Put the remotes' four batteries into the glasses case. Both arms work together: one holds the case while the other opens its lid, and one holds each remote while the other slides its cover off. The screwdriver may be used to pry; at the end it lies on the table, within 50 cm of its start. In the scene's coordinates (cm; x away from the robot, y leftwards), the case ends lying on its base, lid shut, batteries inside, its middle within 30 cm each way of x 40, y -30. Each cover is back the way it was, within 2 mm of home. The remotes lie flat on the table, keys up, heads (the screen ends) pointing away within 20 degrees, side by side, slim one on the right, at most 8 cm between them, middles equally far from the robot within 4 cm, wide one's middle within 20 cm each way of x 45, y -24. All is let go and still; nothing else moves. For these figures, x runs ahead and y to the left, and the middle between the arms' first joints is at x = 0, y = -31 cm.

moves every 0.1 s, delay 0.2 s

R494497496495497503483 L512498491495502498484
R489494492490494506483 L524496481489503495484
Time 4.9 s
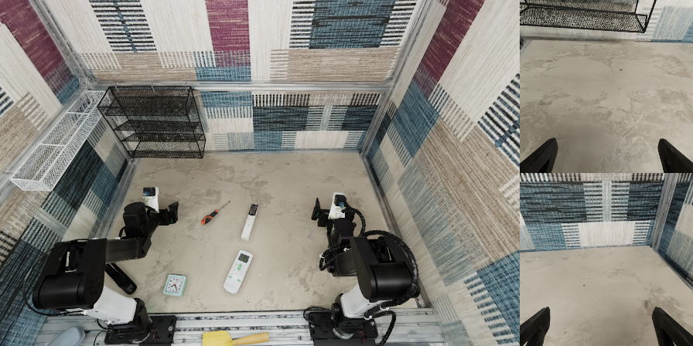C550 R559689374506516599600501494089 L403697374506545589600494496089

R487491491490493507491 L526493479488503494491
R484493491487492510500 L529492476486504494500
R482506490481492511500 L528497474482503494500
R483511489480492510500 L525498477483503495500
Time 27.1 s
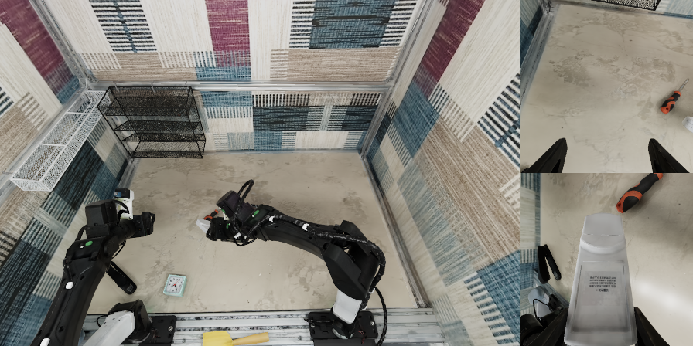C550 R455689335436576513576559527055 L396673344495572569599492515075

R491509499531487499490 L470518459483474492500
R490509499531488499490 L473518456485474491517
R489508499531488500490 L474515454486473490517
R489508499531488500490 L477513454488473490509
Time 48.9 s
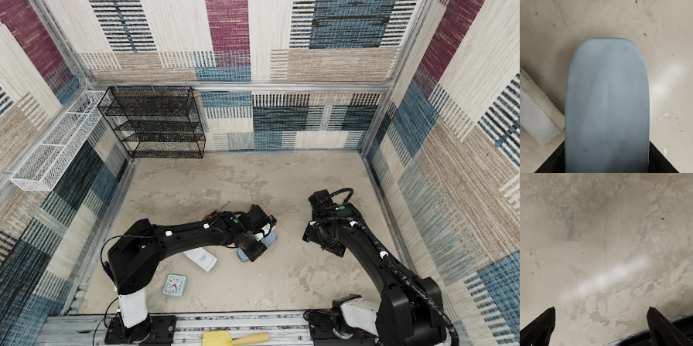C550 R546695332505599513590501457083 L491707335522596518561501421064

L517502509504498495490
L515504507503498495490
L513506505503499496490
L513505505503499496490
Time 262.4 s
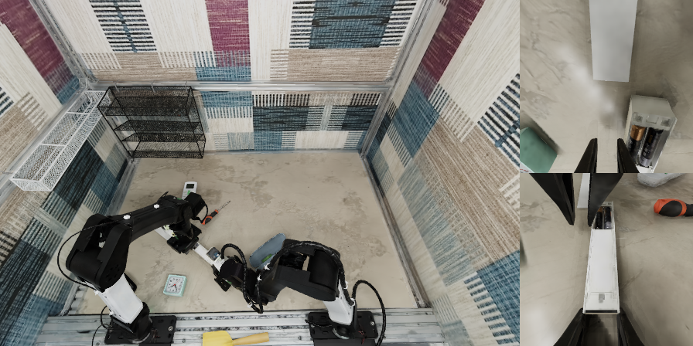C550 R454719325433555549559499581028 L430712335494599487556514582019

R492500486498492500490 L501500501500500500489
R492500486498492500490 L501500501500500500489
R492500486498492500490 L500500499499500501495
R492500486498492500490 L498500497
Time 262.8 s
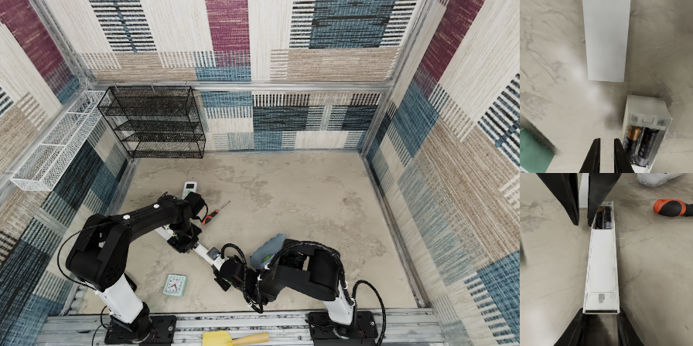C550 R454719325433555549559499581028 L431712337495599489556512582006

R492500486498492500490 L498500497
R492500486498492500490 L498500497
R492500486498492500490 L498500497
R492500486498492500490 L498500497
R492500486498492500490 L498500497
R492500486498492500490 L498500497
R492500486498492500490 L498500497
R492500486498492500490 L498500498
R492500486498492500490 L498499498
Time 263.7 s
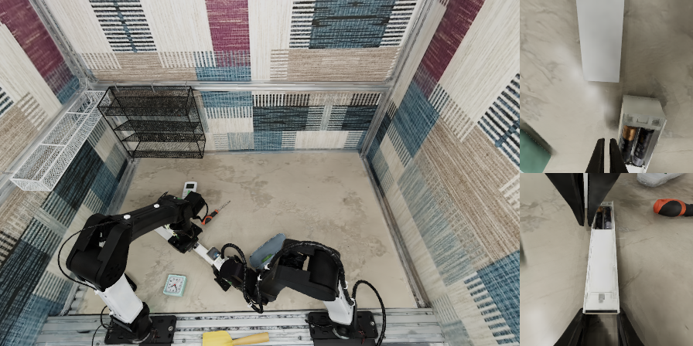C550 R454719325433555549559499581028 L431712337495599488556512582006

R492500486498492500490 L498500499
R492500486498492500490
R492500486498492500490 L500499500505500497500
R492500486498492500490 L500499500510500493500
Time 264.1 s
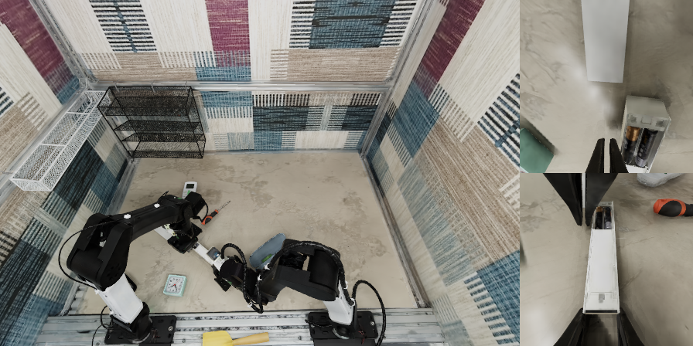C550 R454719325433555549559499581028 L431712336494599488556513582006

R492500486498492500490 L500499499515500490500
R492500486498492500490 L501497501518500488500
R493500487498493500490 L504497507520501486500
R493500487498493500490 L506498509520501485500
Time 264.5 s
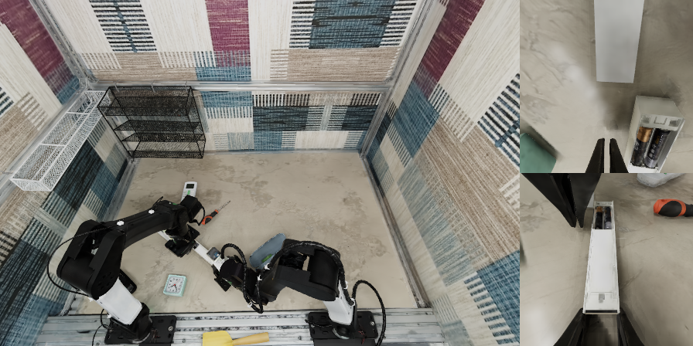C550 R454719325433555549559498581028 L429712334498600497556504583006

R493500488498493500490 L507498510520502485500
R493500488498493500490 L508497510521502485500
R493500488498493500490 L509496512522502485500
R493500487498493500490 L508495512522502484500
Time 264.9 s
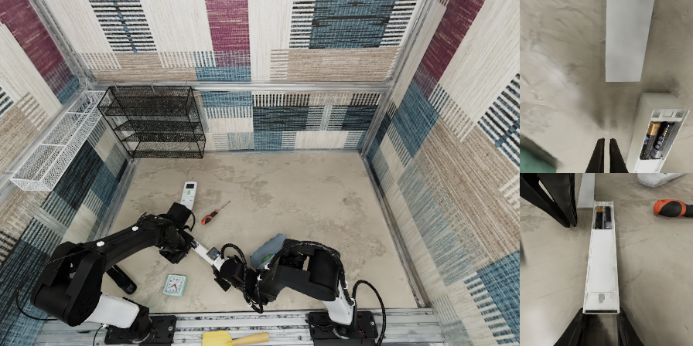C550 R454719325433555549558498581028 L428712332509599512555485582006

R493500487498493500490 L508494513522502484500
R493500487498493500490 L508493514523502484500
R493500488498493500490 L510492514518503488500
R494500488498493500490 L510491515514503491500
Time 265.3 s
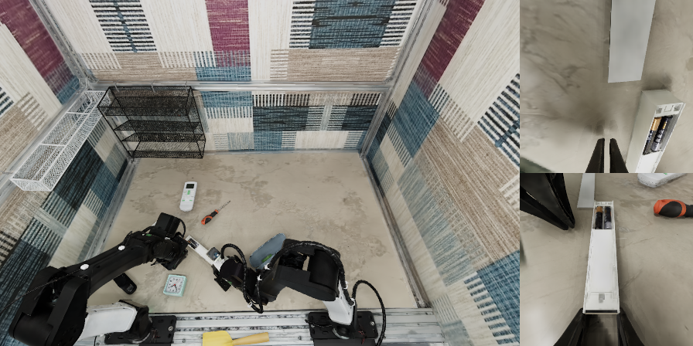C550 R454719325433555549558498581028 L427713331519594527551466579006

R493500488498493500490 L510490515511503494500
R493500487498493500490 L508493512509503495500
R493500487498493500490 L506494509507503496500
R493500488498493500490 L506495508507503496500
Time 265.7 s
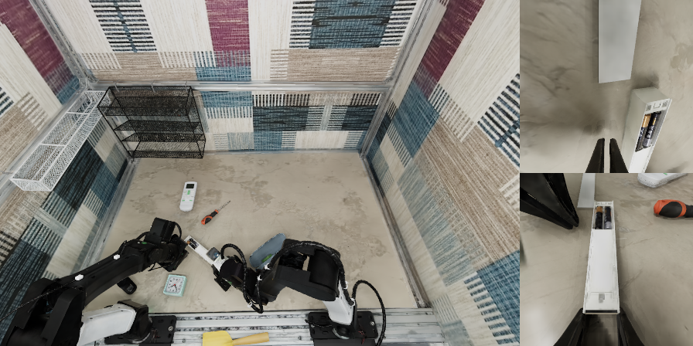C550 R454719325433555549558498581028 L428712333523591533550459577006

R493500488498494500490 L505495507506502497500
R493500488498493500490 L503496506505501498500
R493500488498493500490 L502497505503501499500
R494500488498494500490 L501498503
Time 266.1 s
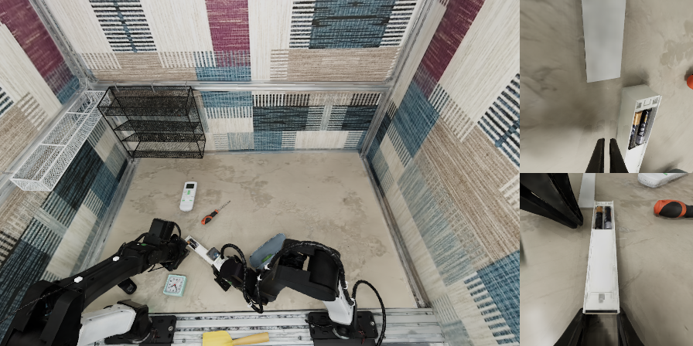C550 R454718325433555549558498581028 L429712334527589537550454574006

R493500487498493501490
R493500488498494501490
R494500488498494500490
R494500488498494500490 L499500500499499500512
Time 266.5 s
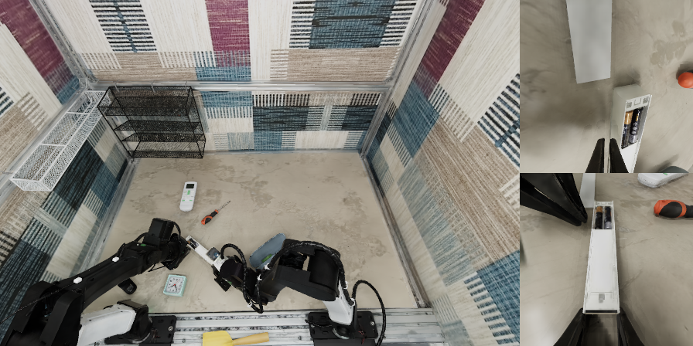C550 R454718325433555549558498581028 L430711335528588538550453572006

R494500488498494501490 L499500500499499500512
R494500489497494501490 L500500500499499500507
R494500488497494501490
R493500488498494501490
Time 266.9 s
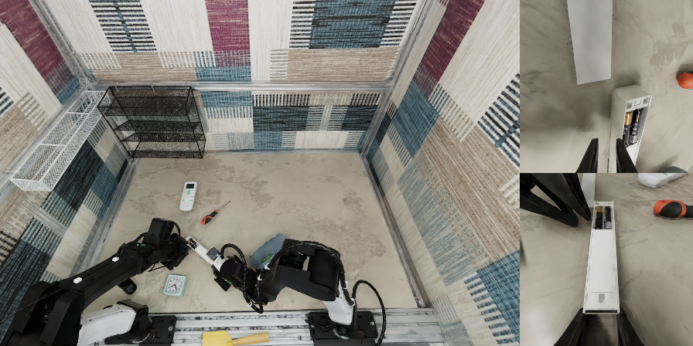C550 R454718325433555549558498581028 L430711335527588538550453573017

R493500488498493501490
R494500490498494500490 L500500500493499503500
R494500490498494500490 L500499500487499506500
R494500490498494501490 L500498501483499509500
R494500490498494501490 L499498499481499511500
R494500490498494501490 L497502493479499513500
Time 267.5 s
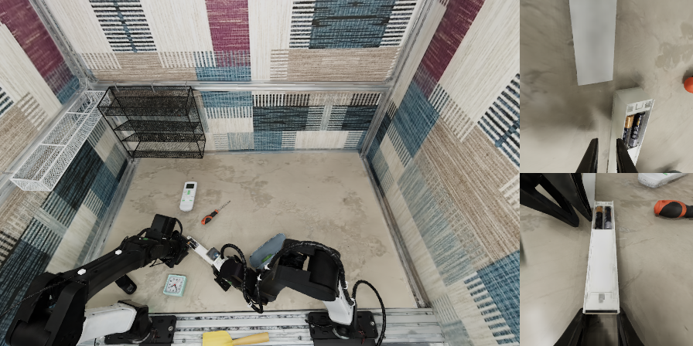C550 R454718325433555549558498581028 L430710337524592530551461577017

R494500490498494501490 L495504489478499515500
R494500490498494501490 L494504487478499516500
R494500490498494501490 L493503487478499516500
R494500490498494501490 L491502487478499517500
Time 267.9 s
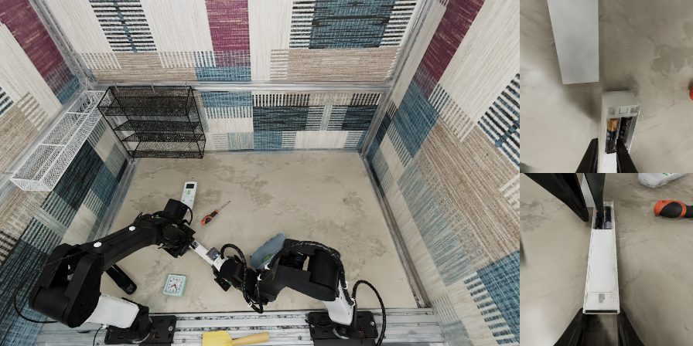C550 R454718325433555549558498581028 L432710339514598512555482582017

R494500490498494501490 L490501486477500518500
R494500490498494501490 L491500485477501519500
R494500490498494501490 L490500483477501519500
R494500490498494501490 L490500483483501515500
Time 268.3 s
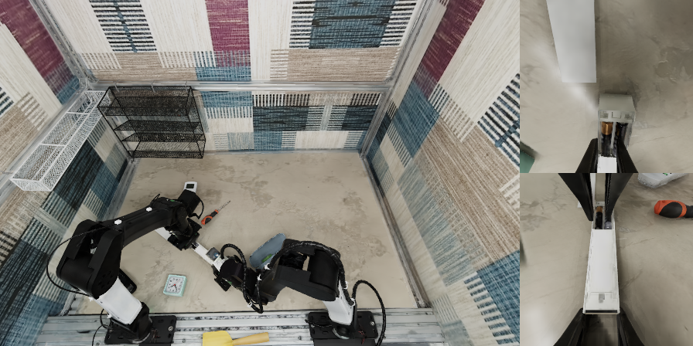C550 R454718325433555549558497581028 L433710341501600494556504583017

R494500490498494501490 L490501482488500510500
R494500490498494501490 L490501483492500507500
R494500490498494501490 L490501483492500506500
R494500490498495501490 L490501483493500506500
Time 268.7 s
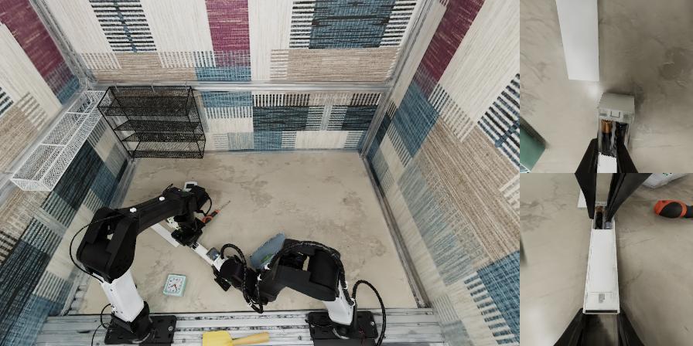C550 R454718325433555549558498581028 L433710341494599486556515582017

R495500491498495501490 L491501484493500506500
R496500491498496500490 L492501486494500505500
R496500492498496500490 L495502490496500504500
R497500494499497500490 L497501494498500502500
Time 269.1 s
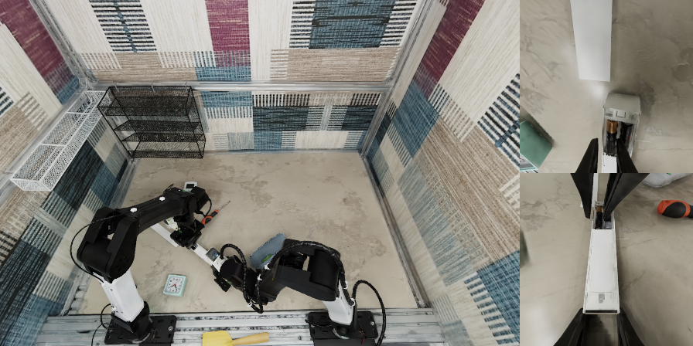C550 R453719324432556547556499583028 L431710338490598481555522581017

R498500495 L498501496
R498500496 L499501498
R499500497
hold
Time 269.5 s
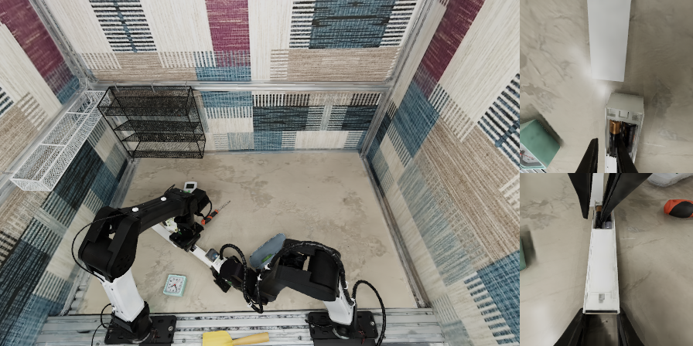C550 R453719323431556545554500584028 L430711336488597479555524580017

hold
hold
L500500501500500499489
L500500501500500499489
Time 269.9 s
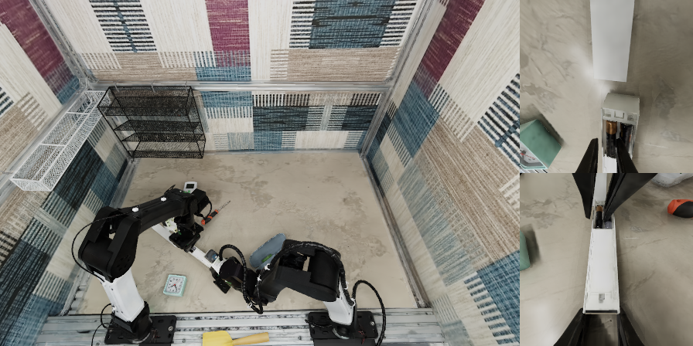C550 R452719322430556545554500584028 L430711336488597479555524580017

hold
hold
hold
hold
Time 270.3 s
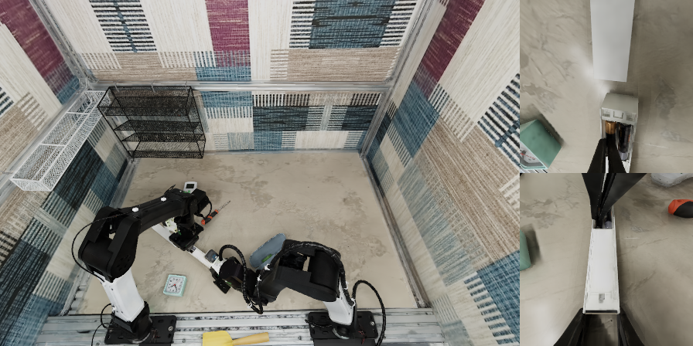C550 R452719322430556545554500584028 L431711336488597479555524580003

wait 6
L500498500504500498513
L499496499507500496513
L499495499507500496508
L500494501505500497500
R501500502 L501499504504499497500
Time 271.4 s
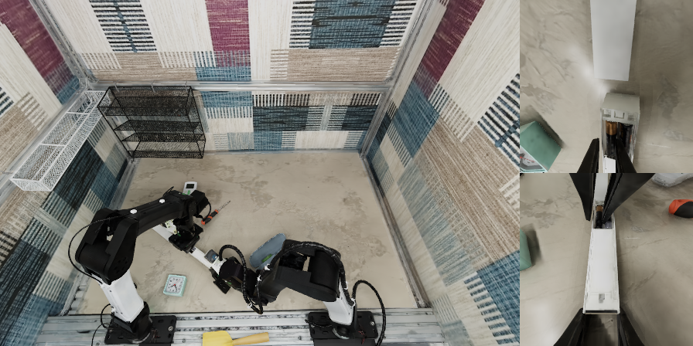C550 R452719322430556544553500585028 L430710335490598483556520580016

R501500502 L501503504504499498500
R501500502 L500505503505499497500
R501500502 L499506503505499497500
R501500502 L499505503504499498500
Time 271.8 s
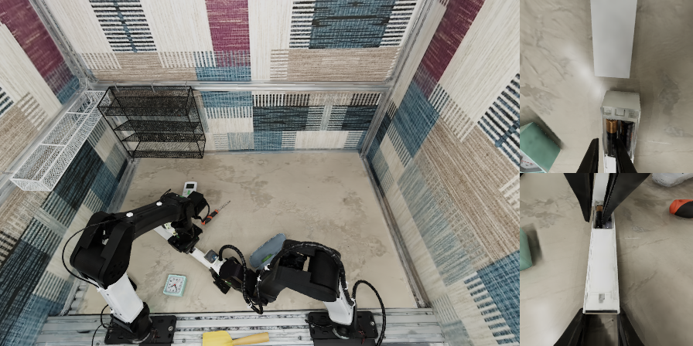C550 R452719322430556544553500585028 L431711335492598485556517581016

R501500502 L499504503
R501500502 L499504503
R501500502 L499504503
R501500502 L499504503
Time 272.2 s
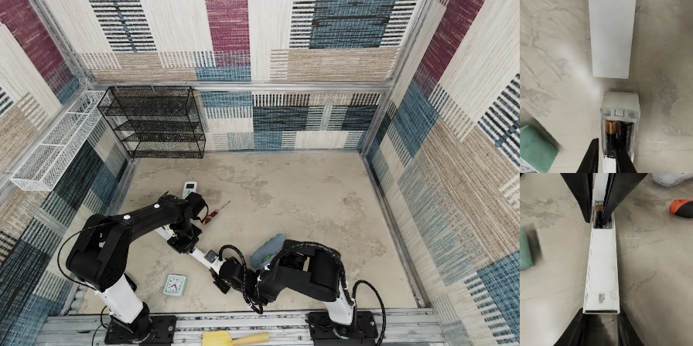C550 R452719322430556544553500585028 L431711335493599487556515581016

R501500502 L499504503
R501500502 L499504503
R501500502 L499504503
R501500502 L499504503502500500490
R501500502 L499504503502500500490
R501500502 L498504501501500500495
R501500502 L498503502
R501500502 L499504502
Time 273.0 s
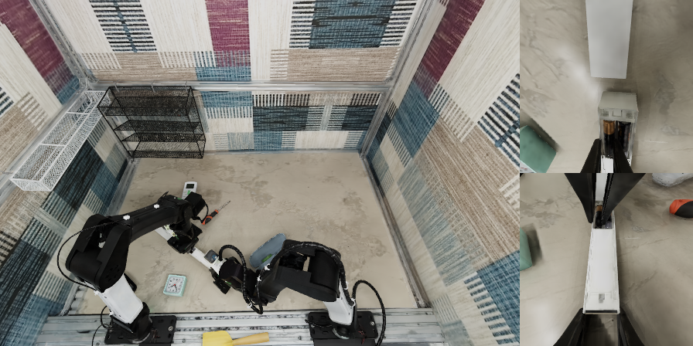C550 R452719322430556544553500585028 L431711335494599487556514581011

R501500502 L499504502
R501500502 L498504502
R501500502 L499503502
R501500502 L499504502
R501500502 L498504502
R501500502 L499503502
R501500502 L498504502
L498504502
L499504502
L498504502
L499503502
L499503502
L498504502
L498503502506500497490
L499503502511500494490
L499503502515500491490
L499503502515500490491
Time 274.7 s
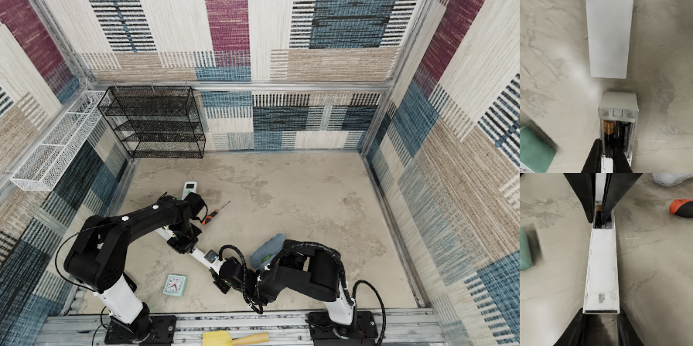C550 R452719322430556544553500585028 L431711335497600492557508582010

L499503502515501490504
L499503502515501490500
L499503502515501490500
L499503502515501490500
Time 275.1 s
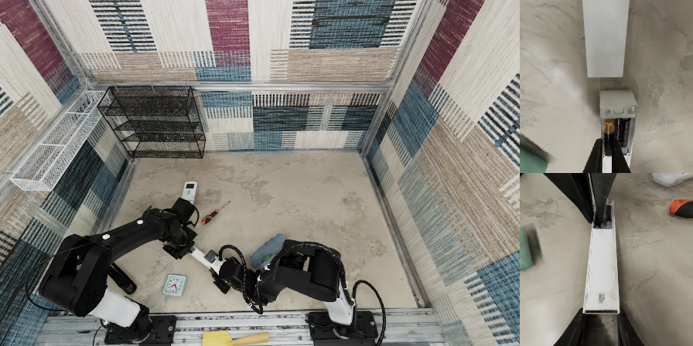C550 R452719322430556544553500585028 L430711335510599512555485582009

L499503502510501494500
L499503502505501497500
L499504502
L499504502
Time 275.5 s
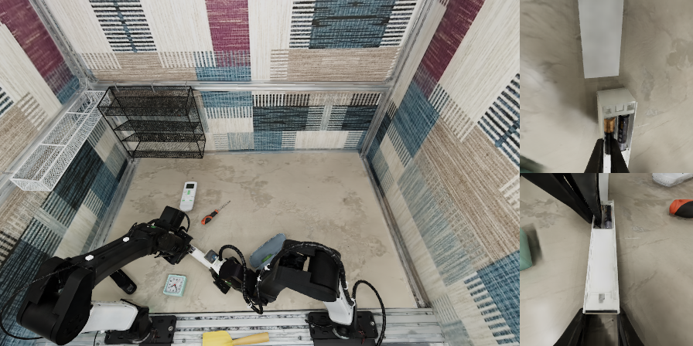C550 R452719322430556544553500585028 L430711334517596521554473580007

L499504502
L499504502
L499504502
L499504502
L500501501
L501499501
L501499501
hold
L501499501501500501514
L501499502501500501512
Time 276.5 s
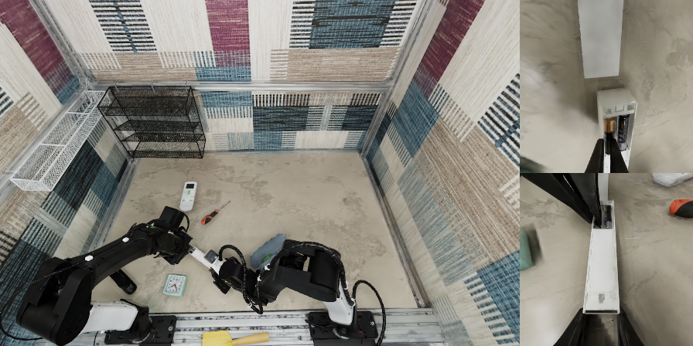C550 R452719322430556544553500585028 L430711334517596521554473580009

L501499503502499500507
L501498504
L501498504
L501498504
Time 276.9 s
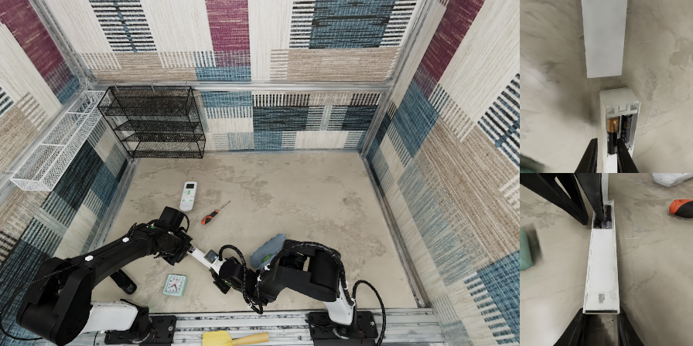C550 R452719322430556544553500585028 L430711334517596520554474580018

L501498504
L500498503
L500495502498500502500
L500492501495500503500
L500493501489500507500
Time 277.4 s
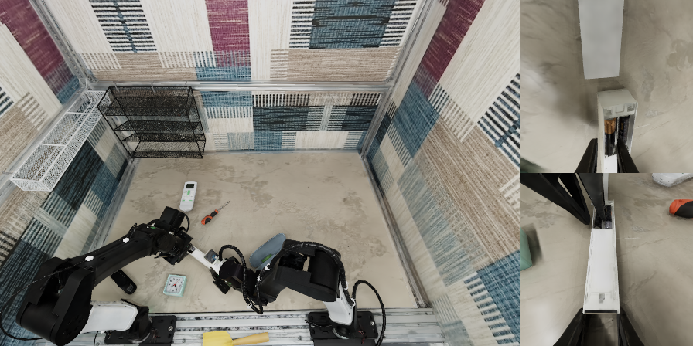C550 R452719322430556544553500585028 L430711334516596522554473580018

L499494502485500509500
L498497499481500512500
L495499495479499514500
L494499491478500515500
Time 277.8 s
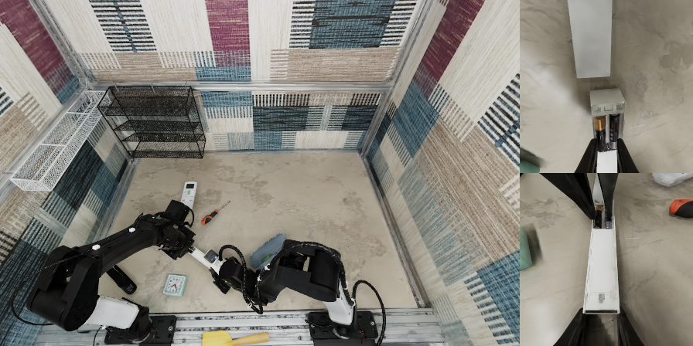C550 R452719322430556544553500585028 L431709337510599511556485582018

L493499490478500515500
L492498488483499511500
L492497487488499508500
L492496486492499505500
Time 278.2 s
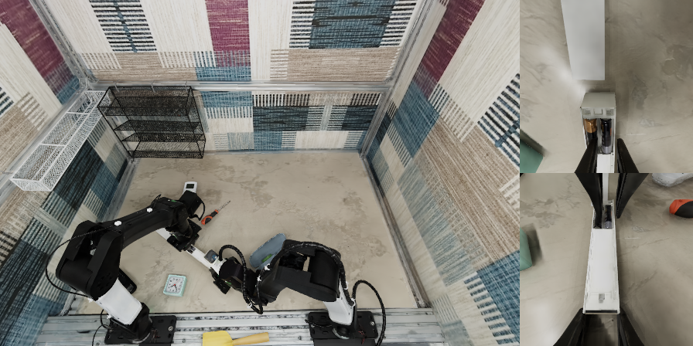C550 R452719322430556544553500585028 L432710339498600494557506582018

L494496490494500504500
L496499493496500503500
L497502495496500502500
L498506496497500502500
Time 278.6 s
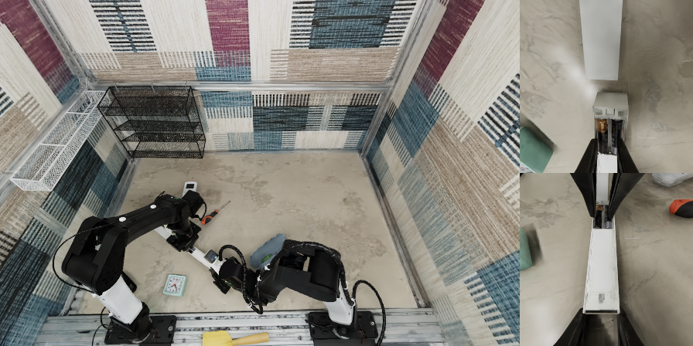C550 R452719322430556544553500585028 L430710337495599491556510582018

L498508496497500501500
L498507496
L498505496
L498505495
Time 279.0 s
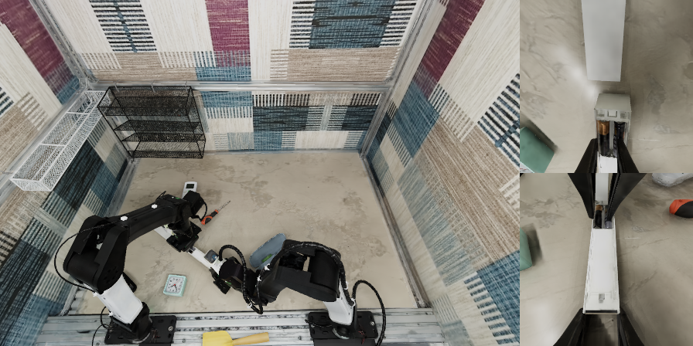C550 R452719322430556544553500585028 L430710337495599490556511582018

L498505495
L497505494497500501500
L497505494497500501500
L497505494497500501500
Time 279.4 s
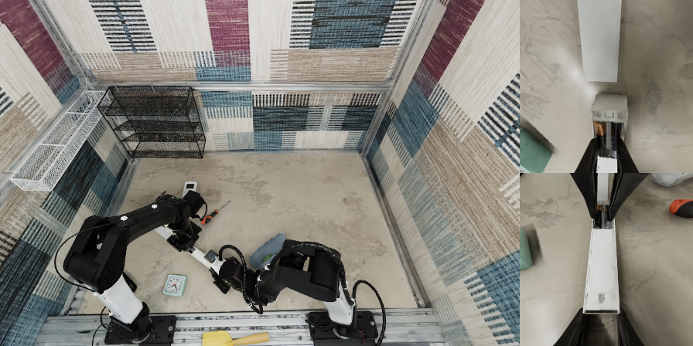C550 R452719322430556544553500585028 L431711337495599491556510582018

L497505494497500501500
L498501494497500501500
L498498494497500501500
L498495494497500501500
L497492494497500501500
L497492494497500501500
L498492494497500501500
L498492494497500501500
L498492494497500501500
L498493495497500501500
L498493496
L500493499
L502495504
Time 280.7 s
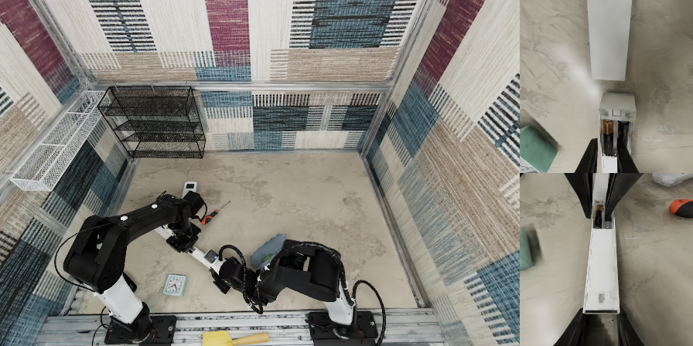C550 R452719322430556544553500585028 L430710335493599487556515582018

L503496506
L502498505
L501499504
L501499503
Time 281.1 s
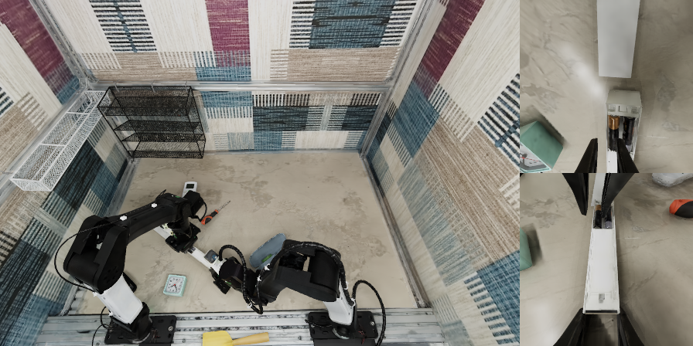C550 R452719322430556544553500585028 L430709335493599486556515581018

L501499502
L502499502
L502499502
L501499502
L501499502
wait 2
L500503500
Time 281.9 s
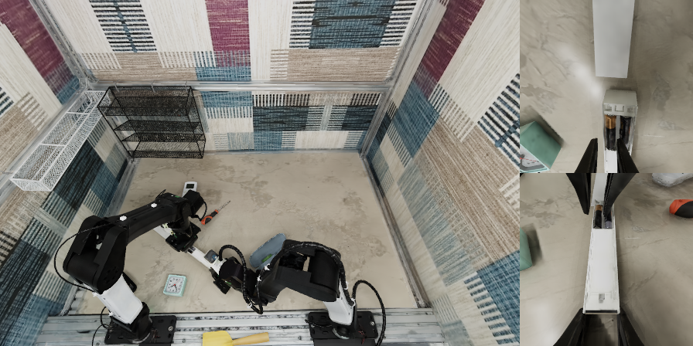C550 R452719322430556544553500585028 L430709336494599488556514582018

L500506499
L500506499
L499509497
L498512495
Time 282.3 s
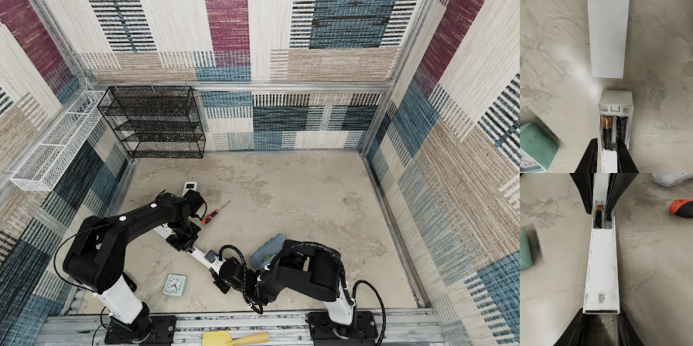C550 R452719322430556544553500585028 L430709337495599489556512582018

L497512494
L497510493497500501500
L498509494497500501500
L498508493497500501500
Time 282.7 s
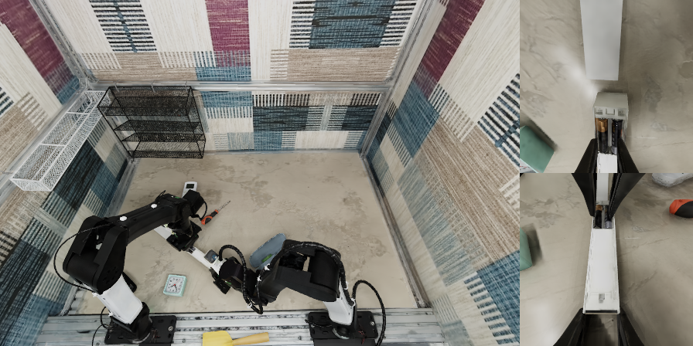C550 R452719322430556544553500585028 L431710337495599491556510582018

L497508493497500502500
L497508492496500502500
L497507493497500502500
L498506495497500501500
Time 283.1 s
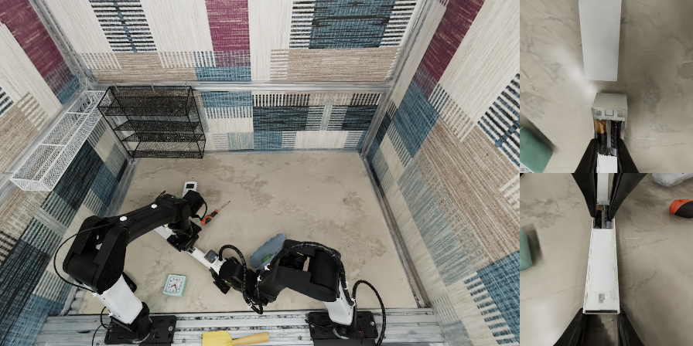C550 R452719322430556544553500585028 L430710337495599490556511582018

L498505496
L498505496
L498500495
L498496495
L498496495
L498496495
L498496495
L498496495
L499496495
L499497496
L501497501
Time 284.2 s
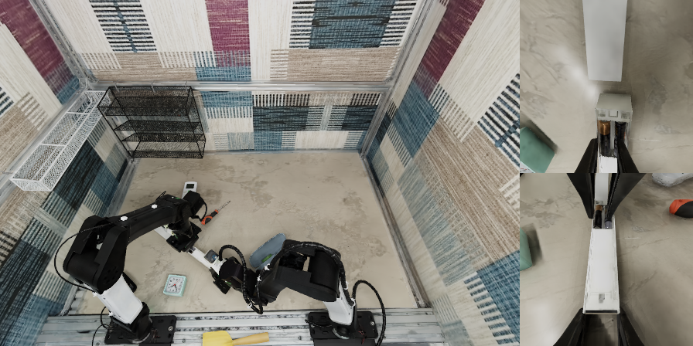C550 R452719322430556544553500585028 L430710335494599488556513582018

L503498506
L503498507503500499500
L503499507503500499500
L503499507503500499500
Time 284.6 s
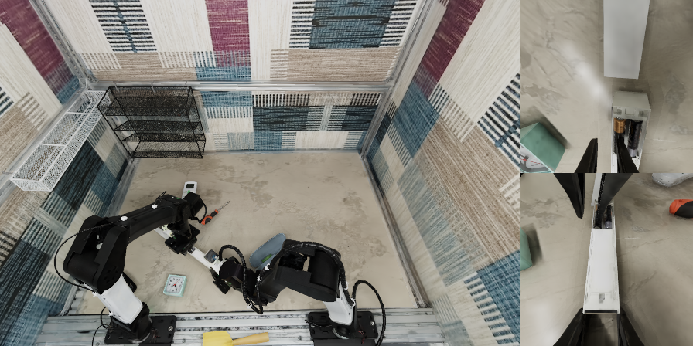C550 R452719322430556544553500585028 L429710334493599485556516581018

L502500506
L502500505
L501500503
hold
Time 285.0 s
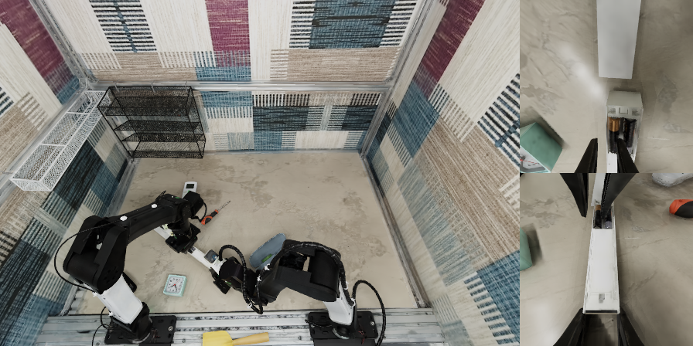C550 R452719322430556544553500585028 L430710335494599487556514582018

hold
L500501500
hold
L499502499
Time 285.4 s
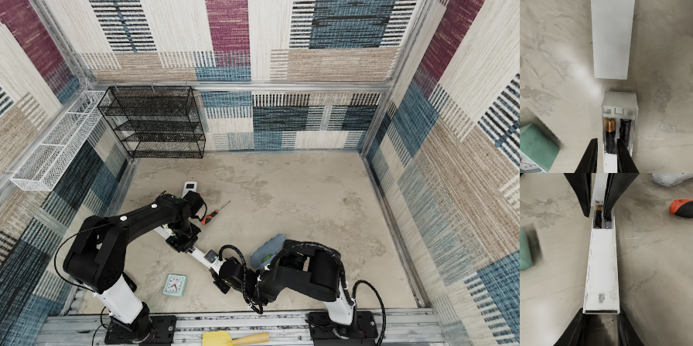C550 R452719322430556544553500585028 L430710336494599488556513582018

L499503499
L499504498
L499505498
L498505497
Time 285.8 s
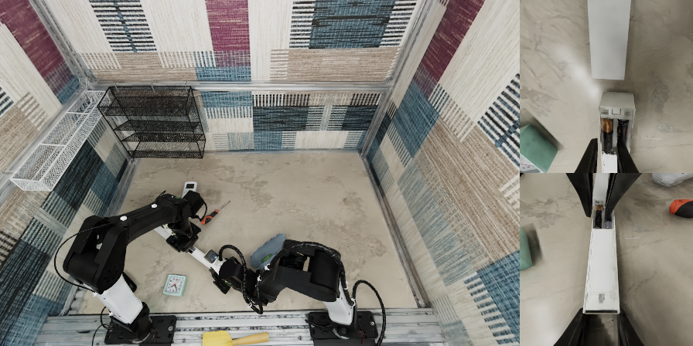C550 R452719322430556544553500585028 L430710336494599489556512582018

L498506496
L498506495
L498506494
L497506494
